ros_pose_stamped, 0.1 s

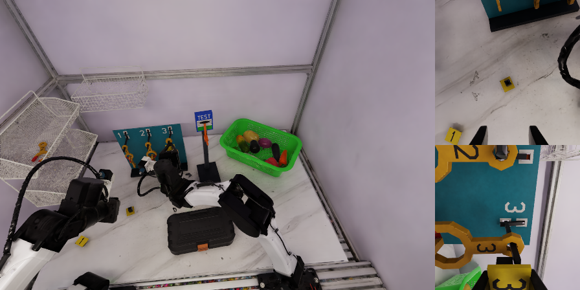R 443 82 230, 100 5 -1, 1 2 100, 31. L 229 261 213, 65 3 -76, -12 -98 -14, 33. Camera -126 -65 822, 69 -5 -72, -8 -100 -1
right_pose: {position: {x: 0.4435, y: 0.0817, z: 0.2300}, orientation: {x: 0.487, y: 0.518, z: 0.505, w: 0.489}}
right_gripper: {position: 0.0309}
left_pose: {position: {x: 0.2287, y: 0.2608, z: 0.2134}, orientation: {x: -0.935, y: 0.079, z: -0.344, w: 0.045}}
left_gripper: {position: 0.0331}

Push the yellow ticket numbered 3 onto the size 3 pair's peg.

right_pose: {position: {x: 0.4455, y: 0.0825, z: 0.2300}, orientation: {x: 0.484, y: 0.520, z: 0.507, w: 0.487}}
right_gripper: {position: 0.0000}
left_pose: {position: {x: 0.2286, y: 0.2605, z: 0.2131}, orientation: {x: -0.935, y: 0.078, z: -0.344, w: 0.045}}
left_gripper: {position: 0.0341}
